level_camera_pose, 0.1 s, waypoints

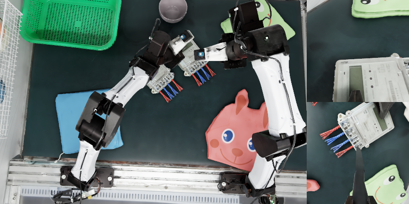R 225 731 256, -9 97 21, -12 -22 97, 18. L 113 877 331, 69 57 45, 54 1 -84, 0. Camera 940, 0 99 13, 100 0 0
R556683314491597521488478597018 L528719333569557545554501416000

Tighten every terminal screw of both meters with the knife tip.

R556684314491597520548486587000 L528722331567560542554499416000
